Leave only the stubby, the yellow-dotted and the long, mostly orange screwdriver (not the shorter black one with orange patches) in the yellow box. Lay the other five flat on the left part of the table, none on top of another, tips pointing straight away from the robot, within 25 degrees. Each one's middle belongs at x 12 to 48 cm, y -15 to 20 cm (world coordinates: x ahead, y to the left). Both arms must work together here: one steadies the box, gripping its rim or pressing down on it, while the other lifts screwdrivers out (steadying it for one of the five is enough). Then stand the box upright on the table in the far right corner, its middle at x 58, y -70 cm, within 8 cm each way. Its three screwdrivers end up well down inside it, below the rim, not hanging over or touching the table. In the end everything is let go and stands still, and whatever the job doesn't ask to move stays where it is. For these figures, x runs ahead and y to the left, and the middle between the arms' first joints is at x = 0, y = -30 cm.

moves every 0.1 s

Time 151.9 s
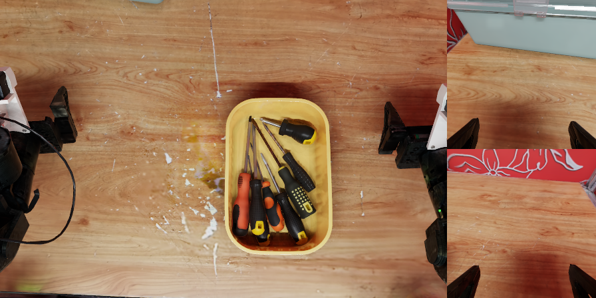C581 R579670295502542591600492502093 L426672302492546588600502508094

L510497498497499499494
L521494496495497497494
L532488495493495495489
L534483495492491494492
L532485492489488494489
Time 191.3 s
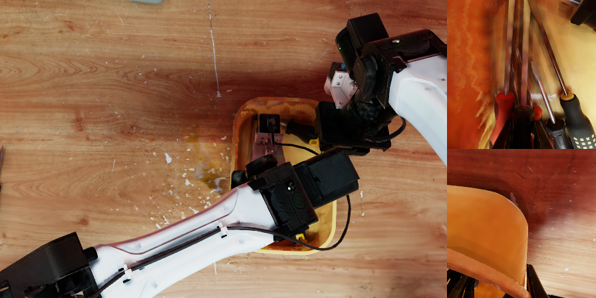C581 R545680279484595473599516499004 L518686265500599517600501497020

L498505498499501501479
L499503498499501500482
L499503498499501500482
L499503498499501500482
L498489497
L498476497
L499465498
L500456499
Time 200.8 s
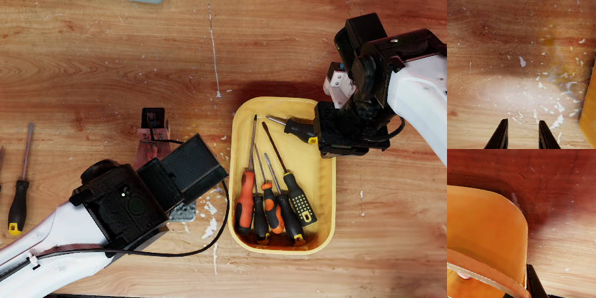C581 R544681279484595473599516499004 L481672264500598520600500502031

L540494504500491501500
L539495503500491501500
L538497503499491501500
L538498504498490502500
L538499504497489502494
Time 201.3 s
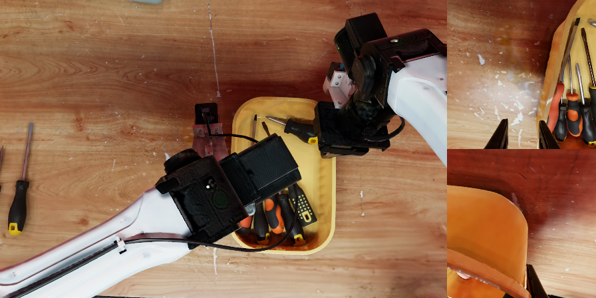C581 R544681279484595473599516499004 L498671265500598519600499507031

L537500503496489502494
L523500500497491502500
L518501498496492502495
L515502497495492502495
L519502498495492501500
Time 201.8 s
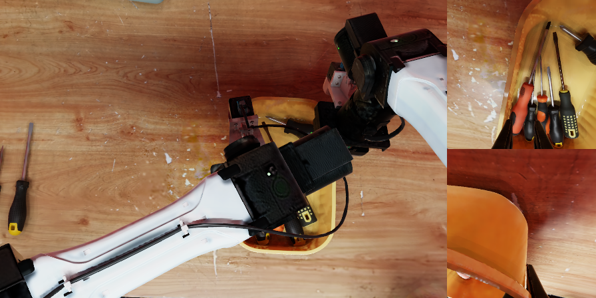C581 R544681279484595473599516499004 L512671267498599517599499516022

L516504497495493501500
L512504495495494502500
L509503495496494502500
L508503496496495502500
L507503496497495502500
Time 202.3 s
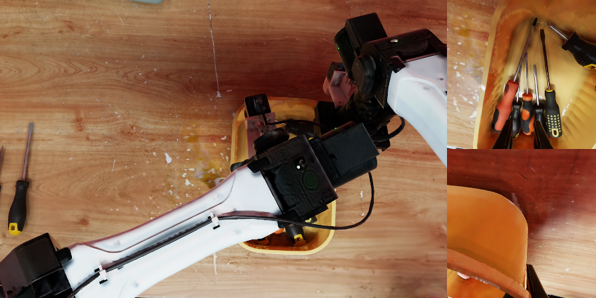C581 R544681279484595473599516499004 L518671268498599514598499521022

L507503496497496502500
L507504496497496502500
L506504496496496502500
L504504496497496502500
L500504496497497502500
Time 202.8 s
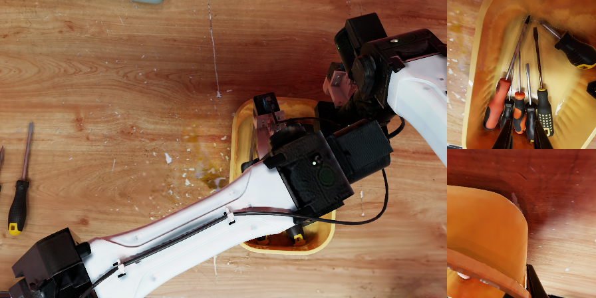C581 R544681279484595473599516499004 L521671268497599513597500523022

L498504495497497502500
L499503495498498502500
L499503496498498501500
L500503496
L500503497
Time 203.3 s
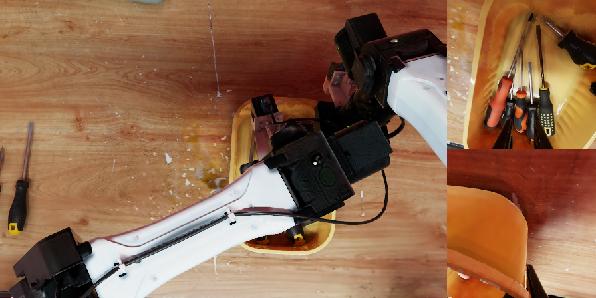C581 R544681279484595473599516499004 L520671267497599512597500525022

L500503498
hold
hold
hold
hold
L499509499500500500495
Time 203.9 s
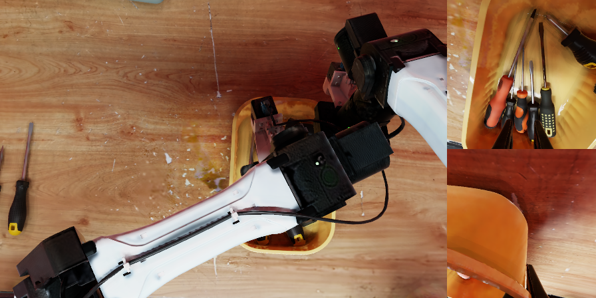C581 R544681279484595473599516499004 L520672267496599511597501526022

L498518498500500500495
L497528497
L497531497
L501521500
L505516502502500496500
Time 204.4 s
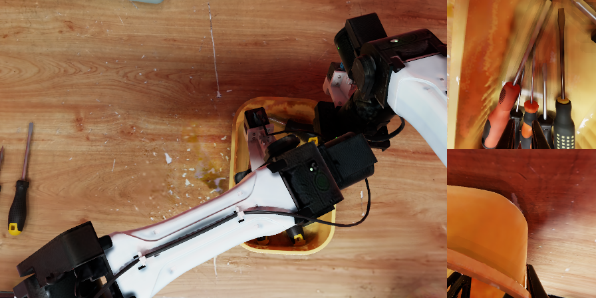C581 R544681279484595473599516499004 L518682265493599509597505526017

L506515503502500496500
L503514502502500497500
L502515501
L501514501
L501513501
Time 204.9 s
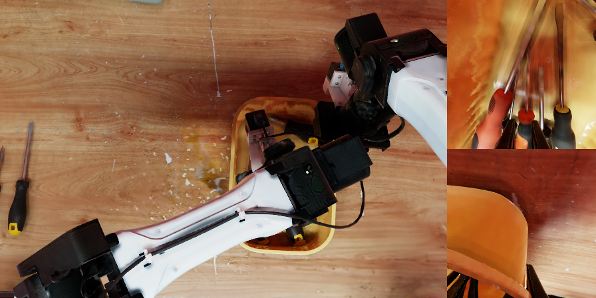C581 R544681279484595473599516499004 L519686266495599510597502526017

L500512501
L500512501
L500514501
L499514500
L498513500500500501505
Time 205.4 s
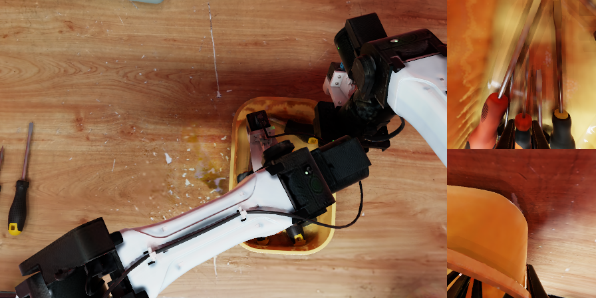C581 R544681279484595473599516499004 L520688266497599511597501526018

L499512500500500501505
L498512500
L498510499
L498507499
L498507499
L498507499
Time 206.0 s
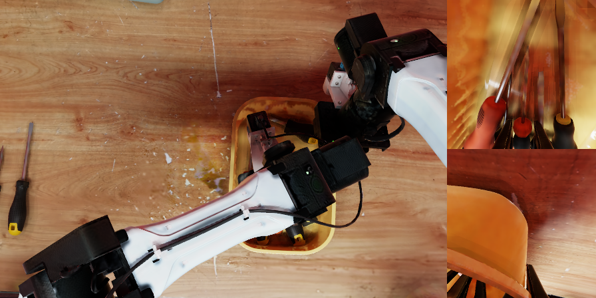C581 R544681279484595473599516499004 L520689266496599511597501526021

L498507499
L497506499
L497505499
L496503499
L496502498
